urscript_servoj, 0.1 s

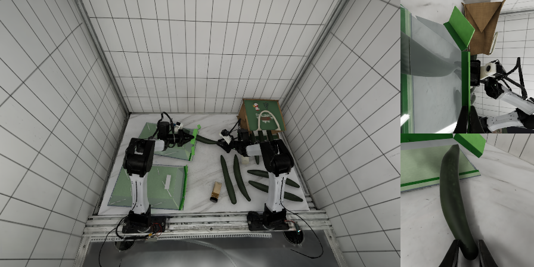R joints 11 123 62 25 -41 -25, 466 -97 25, 47 76 -45, 85 -52 0, 22. L joints -9 123 69 24 64 -58, 453 77 98, 22 -95 -21, -3 -22 98, 1. Camera -137 67 909, 61 -4 -79, -2 -100 3
servoj([0.1905, 2.1533, 1.0875, 0.4428, -0.7129, -0.4340]) # right
rq_move(193) # right
servoj([-0.1619, 2.1494, 1.2096, 0.4269, 1.1245, -1.0184]) # left
rq_move(252) # left

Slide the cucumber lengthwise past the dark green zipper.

servoj([0.1976, 2.1591, 1.0855, 0.4555, -0.7026, -0.4191]) # right
rq_move(222) # right
rq_move(255) # left
